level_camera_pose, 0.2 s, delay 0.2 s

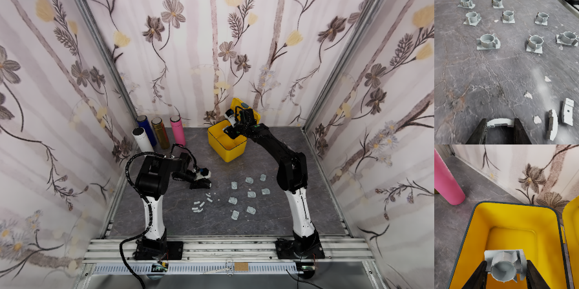R 68 722 701, -55 60 58, 73 1 69, 41. L -42 880 438, 85 51 -16, -16 -4 -99, 28. Camera 897, 1 77 63, 100 -1 0
R517680425445560558573501569041 L490720359585551484484496401028

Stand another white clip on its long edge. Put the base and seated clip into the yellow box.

R507701433442560555571503571035 L490721362587547486483501401024
